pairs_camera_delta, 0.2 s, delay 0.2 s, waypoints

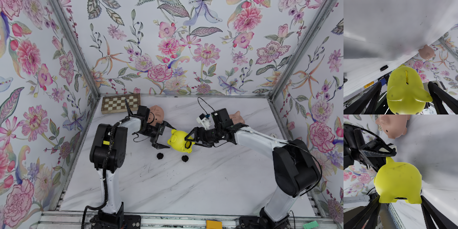R 95 124 886, -77 29 56, 63 35 69, 76. L -6 118 949, 87 34 36, 34 -94 7, 94. Camera 884, -1 -64 -77

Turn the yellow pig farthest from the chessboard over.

R: rotation rx=+0.3 ry=+0.0 rz=+0.0 grip=-7 | L: position x=+19 y=-4 z=-2 rotation rx=+2.5 ry=-0.1 rz=+0.1 grip=-1
